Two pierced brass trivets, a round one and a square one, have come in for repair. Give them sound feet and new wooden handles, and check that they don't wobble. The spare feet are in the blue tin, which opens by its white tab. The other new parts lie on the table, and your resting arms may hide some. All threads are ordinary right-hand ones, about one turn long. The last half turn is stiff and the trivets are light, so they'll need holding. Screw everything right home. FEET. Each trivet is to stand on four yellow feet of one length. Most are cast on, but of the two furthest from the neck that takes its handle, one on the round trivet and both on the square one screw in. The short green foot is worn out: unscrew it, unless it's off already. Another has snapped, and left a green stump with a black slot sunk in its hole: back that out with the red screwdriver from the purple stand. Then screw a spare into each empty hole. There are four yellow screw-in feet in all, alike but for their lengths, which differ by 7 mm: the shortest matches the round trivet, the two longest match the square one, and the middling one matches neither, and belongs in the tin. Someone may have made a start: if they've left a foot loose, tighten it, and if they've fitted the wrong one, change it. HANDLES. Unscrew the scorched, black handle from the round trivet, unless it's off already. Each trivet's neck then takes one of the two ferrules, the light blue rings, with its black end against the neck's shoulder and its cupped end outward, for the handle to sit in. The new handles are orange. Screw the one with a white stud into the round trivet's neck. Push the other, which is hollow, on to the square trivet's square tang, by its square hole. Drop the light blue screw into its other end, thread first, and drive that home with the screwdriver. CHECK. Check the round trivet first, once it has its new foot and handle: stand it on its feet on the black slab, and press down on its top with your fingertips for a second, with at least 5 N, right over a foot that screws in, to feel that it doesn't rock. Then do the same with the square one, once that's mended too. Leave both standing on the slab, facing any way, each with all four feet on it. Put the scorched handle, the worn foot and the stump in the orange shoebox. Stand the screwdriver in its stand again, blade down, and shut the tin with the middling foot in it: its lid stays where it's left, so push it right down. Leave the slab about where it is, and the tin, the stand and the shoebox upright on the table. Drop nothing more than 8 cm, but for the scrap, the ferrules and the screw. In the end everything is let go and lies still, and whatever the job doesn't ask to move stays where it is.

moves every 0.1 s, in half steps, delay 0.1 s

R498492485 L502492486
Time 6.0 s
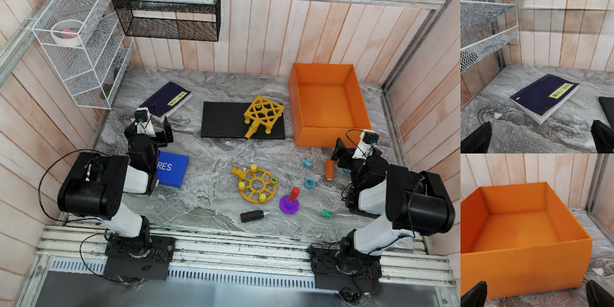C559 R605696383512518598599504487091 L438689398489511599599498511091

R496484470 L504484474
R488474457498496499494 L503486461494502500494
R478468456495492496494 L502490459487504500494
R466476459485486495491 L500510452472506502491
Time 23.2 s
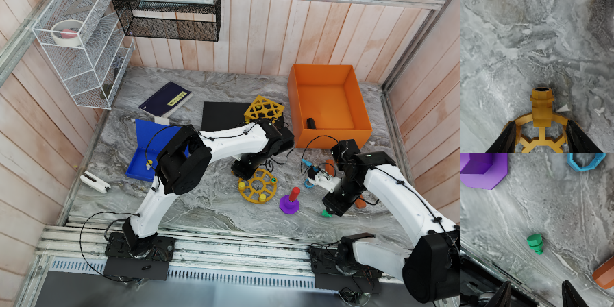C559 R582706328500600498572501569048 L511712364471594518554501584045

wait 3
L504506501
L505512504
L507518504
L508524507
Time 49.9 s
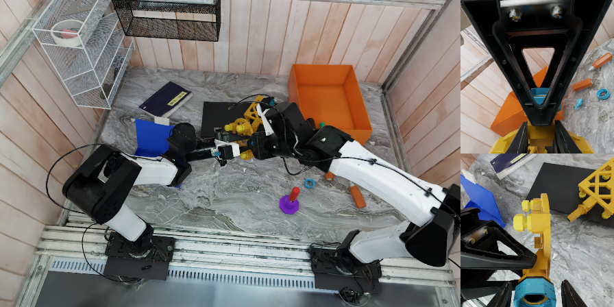C559 R521667362458572555589524538046 L518670364598498518515566427022

R504492499
R504492499
R512480487
R519468477
R535458465
R545456455
R561480455501502498500
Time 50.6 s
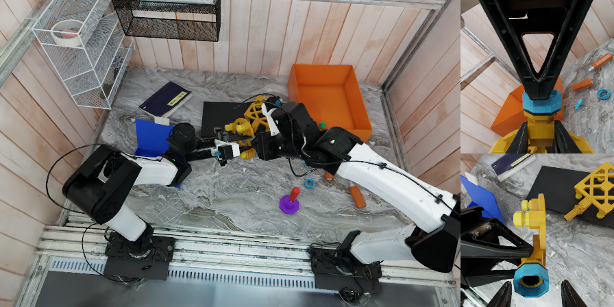C559 R525662358457571556589524538046 L518670364598498518515566427022

R575504457501504496500
R601548461503508490500
R619580464504510487500
R630592468506512485500
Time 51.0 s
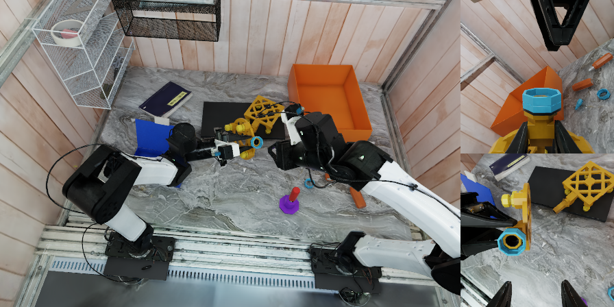C559 R540666351461570559591521535046 L518670364598498518515566427022

R629586471512510489500
R624578476515508492500
R618578474515504492500
R608574473512498493500
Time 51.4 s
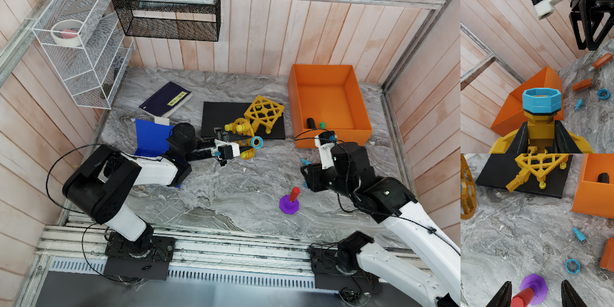C559 R565681346474569568596513523046 L518670364598498518515566427022

R596572472512492493500
R577566473510486493500
R559566469508480494500
R544560469507474496500
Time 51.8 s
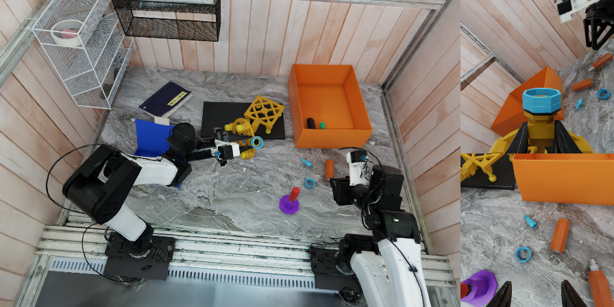C559 R588693343487565575599507511046 L518670364598497518515566427022

R542558471511472497500
R541558474513470498500
R542560477515470500500
R538550484519472499500
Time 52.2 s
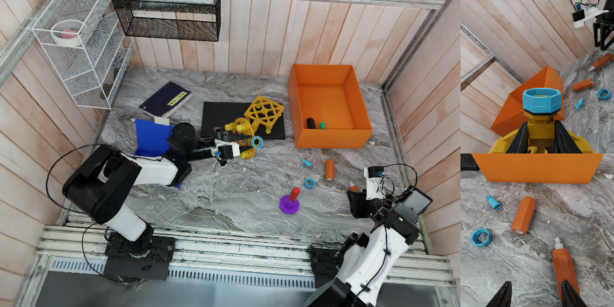C559 R603705337491567574600505507046 L518670364598497518515566427022

R538536492525474493500
R527516502529476488500
R519502508527480487500
R503492511521486492500
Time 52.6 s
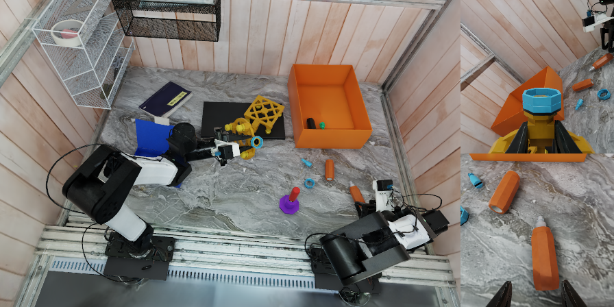C559 R610712334487564576599504513046 L518670364598497518515566427022

R492486512518490497500
R486486511513494504500
R483488508512496510500
R479490506509496511500
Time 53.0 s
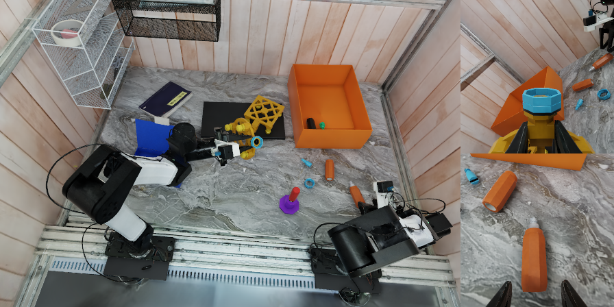C559 R611712335489562577599497517046 L518670364598497518515566427022

R479490506509496513500
R482492505509498513500
R484494504505498510500
R489498501502500509500
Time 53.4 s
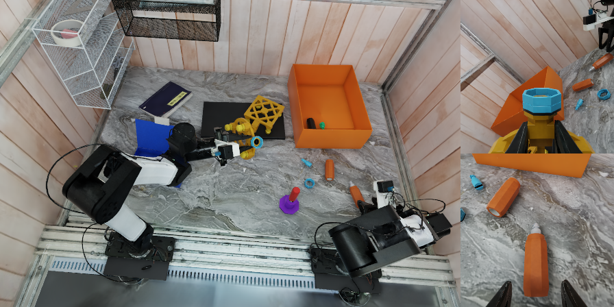C559 R610711336486559580598499518046 L518670364598497518515566427022

R492500500
R496502499
hold
hold
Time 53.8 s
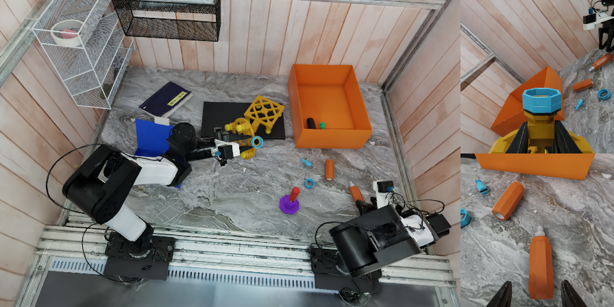C559 R609710336485558580598500518046 L518670364598497518515566427022

hold
R502512501
R505524504
R508538509
R514542515
R518538518503500490500
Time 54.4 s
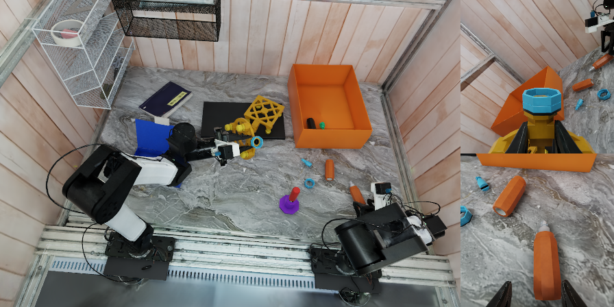C559 R607716336482558579598507518046 L518670364598497518515566427022

R522532517503500488500
R519524514501502488500
R521516513501502488500
R522506511501502488500
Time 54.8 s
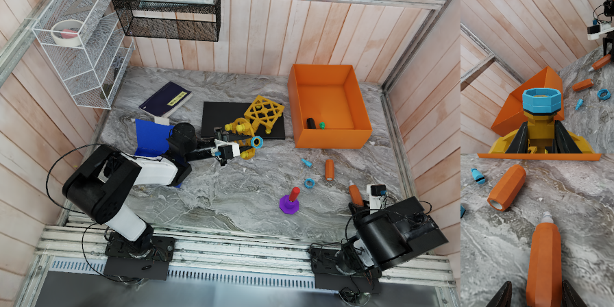C559 R607720338481557580598506518046 L518670364598497518515566427022

R521504506499502489500
R515502505498500491500
R512502503498500491500
R512502501498500493495
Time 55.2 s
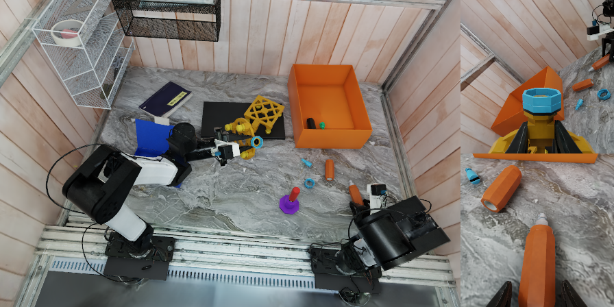C559 R608720339483557580598505518046 L518670364598497518515566427022

R512502501498500493495
R510504501498500493490
R508502500497500495490
R506502500499500496490
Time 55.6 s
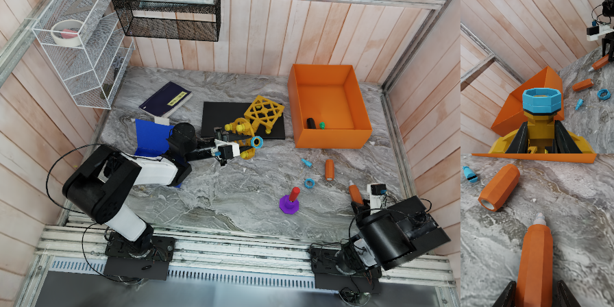C559 R609721339484558580598503518034 L518670364598497518515566427022

R504500501499500498490
R504498501501500498490
R502498501500500500490
R502498501500500500495
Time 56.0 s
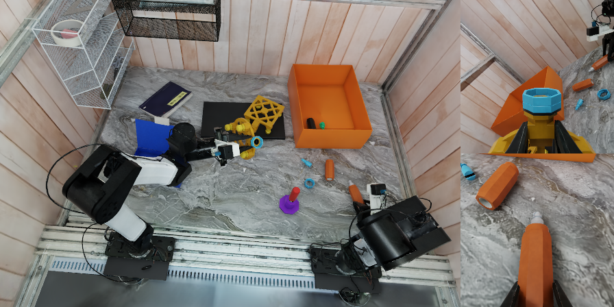C559 R610721339484558580598502518029 L518670364598497518515566427022

R502498501500500500495
R502498501500500500495
R502498501500500500505
hold
hold
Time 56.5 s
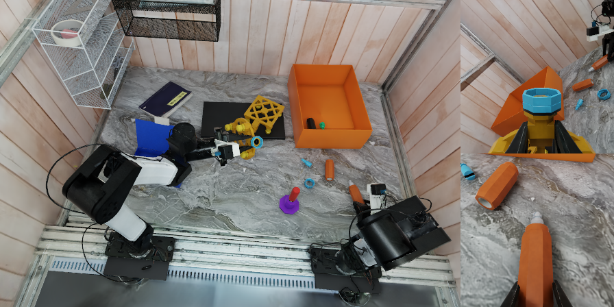C559 R610721339484558580598502518029 L518670364598497518515566427022

hold
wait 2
R498484499
R500468500
R492440498499500504500
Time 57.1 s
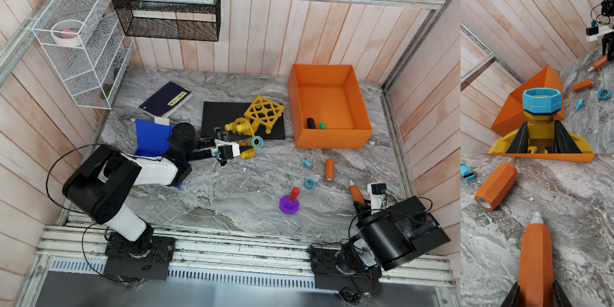C559 R610719339484558580598502518029 L518670364598497518515566427022

R481424494497498512500
R453412484489494530500
R424410474480492548500
R390396461469488564500
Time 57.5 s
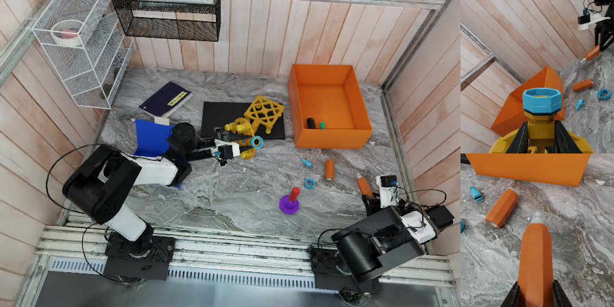C559 R611704339482559579598505519029 L518670364598497518515566427022

R365384454460486574500
R355376447451488573500
R352376442444494571500
R366396444442504556500
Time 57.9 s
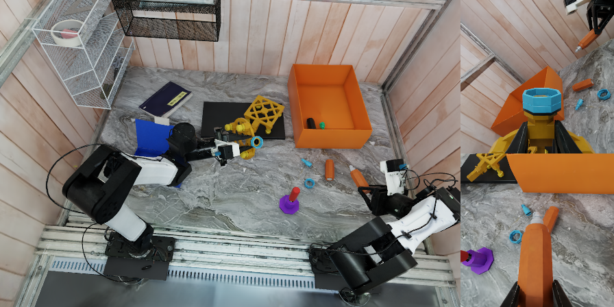C559 R595683335460563566591532525029 L518670364598497518515566427022

R384412449444514542500
R388422463441512545500
R394422477441510553500
R405432497439510551500
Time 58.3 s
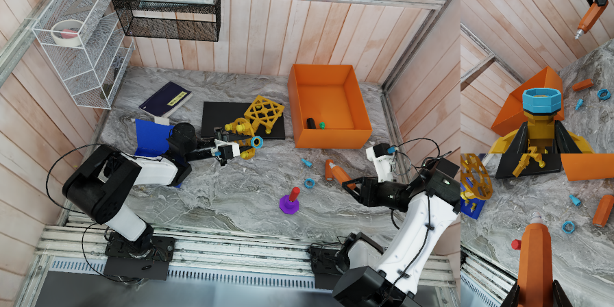C559 R575667329444568547582553522029 L518670364598497518515566427022

R416444515439514543500
R407442533439516530500
R399436552441518522500
R384426570439522515500
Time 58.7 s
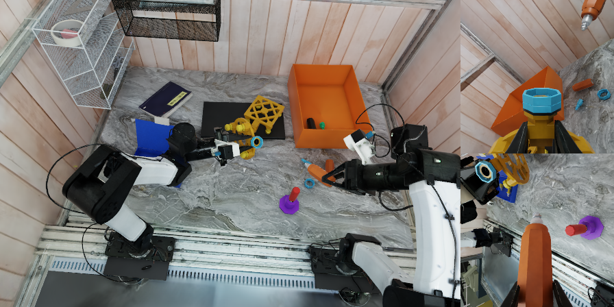C559 R557657329430569520571570506029 L518670364598497518515566427022

R376422582435526510500
R381436584443526504500
R394454577450524500500
R432486553470520497500
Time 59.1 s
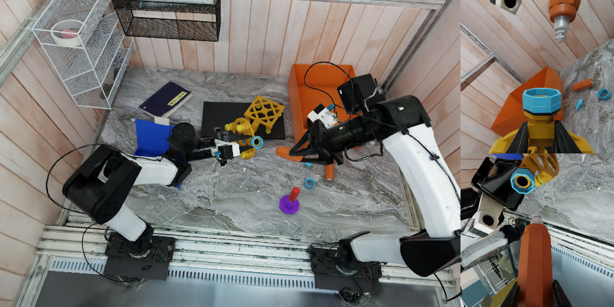C559 R537647342430571500569569479029 L518670364598497518515566427022

R460502536485516500500
R483516524494512498500
R487516523502508501500
R489516522
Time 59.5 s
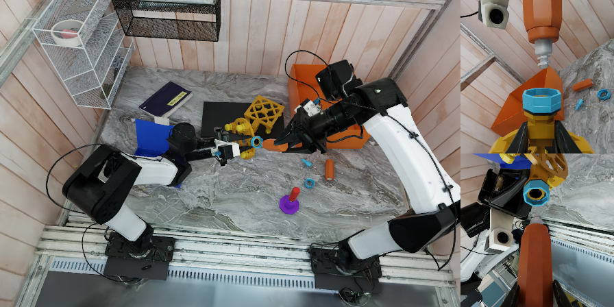C559 R532647345430571498568566470029 L518670364598497518515566427022

R492514519
R493508517
R494506515
R496508513
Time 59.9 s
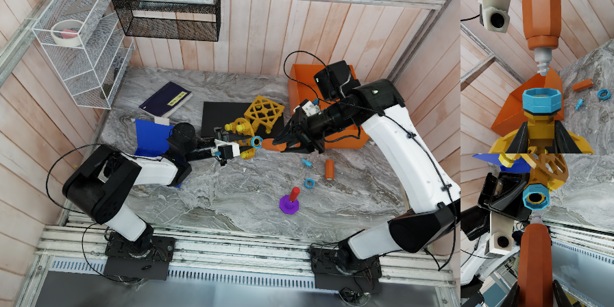C559 R532648346430571499568566469029 L518670364598497518515566427022

R496508513
R497506512
R498504508
R497502503
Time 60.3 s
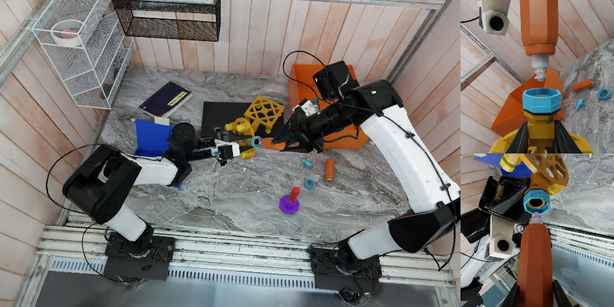C559 R531648347430571500568567470029 L518670364598497518515566427022

hold
hold
hold
hold
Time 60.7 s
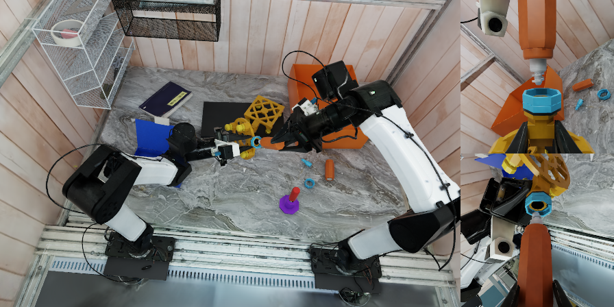C559 R531649347430571501568567471029 L518670364598497518515566427022

R495508503
R491514503
R493514504
R494510507
R495504511
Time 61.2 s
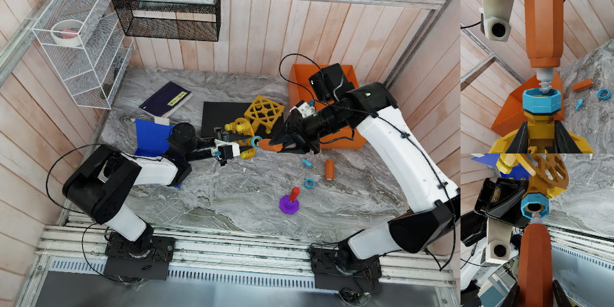C559 R530651348430571500568567470029 L518670364598497518515566427022

R493506510
R493508510
R493510510
R493510510
